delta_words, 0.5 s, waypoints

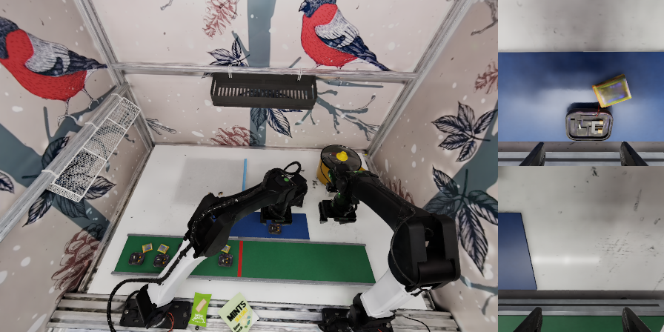R 311 727 369, 0 100 0, 100 0 -4, 64. L 105 757 375, 0 100 0, 100 0 -3, 63. Camera 809, 1 75 66, 100 -1 0

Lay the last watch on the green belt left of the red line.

R right 0 open 1 L right 5 down 11 near 5 tipaway 0 open 1
